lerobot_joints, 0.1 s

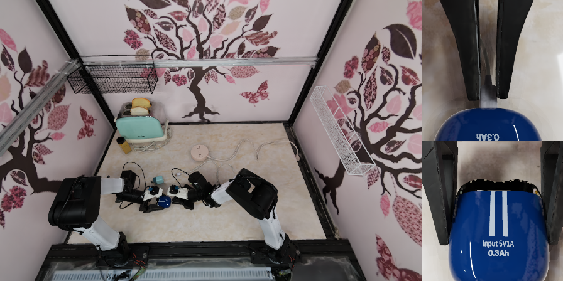R joints 52 117 51 29 -34 -21, 214 120 31, -3 87 -49, 100 2 -2, 8. L joints 4 97 35 -33 56 95, 213 179 25, 0 -82 -57, -100 -1 1, 56. Camera -123 -56 869, 64 0 -77, -2 -100 -1
{"right_j1.pos": 51.7, "right_j2.pos": 116.5, "right_j3.pos": 51.0, "right_j4.pos": 29.3, "right_j5.pos": -34.1, "right_j6.pos": -21.4, "right_grip.pos": 9, "left_j1.pos": 3.9, "left_j2.pos": 96.7, "left_j3.pos": 35.0, "left_j4.pos": -33.0, "left_j5.pos": 56.1, "left_j6.pos": 95.0, "left_grip.pos": 62}

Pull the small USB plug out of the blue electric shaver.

{"right_j1.pos": 50.2, "right_j2.pos": 115.0, "right_j3.pos": 49.0, "right_j4.pos": 23.2, "right_j5.pos": -32.3, "right_j6.pos": -21.7, "right_grip.pos": 0, "left_j1.pos": 5.8, "left_j2.pos": 95.6, "left_j3.pos": 36.2, "left_j4.pos": -34.5, "left_j5.pos": 51.7, "left_j6.pos": 95.9, "left_grip.pos": 17}
